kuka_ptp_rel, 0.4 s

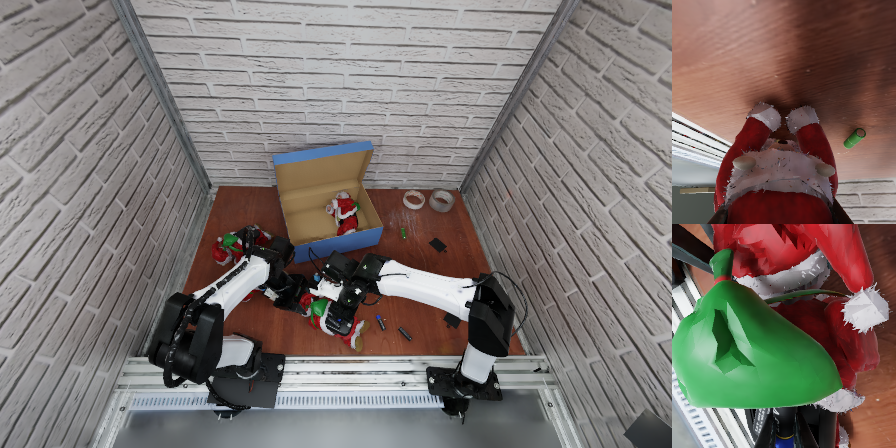R joints 64 106 84 -56 -15 -2, 136 65 108, -15 28 -95, 90 -36 -25, 13. L joints -15 74 43 -58 35 -91, 162 160 91, -13 -56 -82, 97 -24 0, 47. Camera -135 83 886, 61 1 -79, 7 -100 4

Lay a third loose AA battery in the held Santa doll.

R: PTP_REL {A1 4.19, A2 0.34, A3 1.05, A4 -0.91, A5 10.03, A6 0.41}
R: GRIP(6.8)
L: GRIP(43.1)
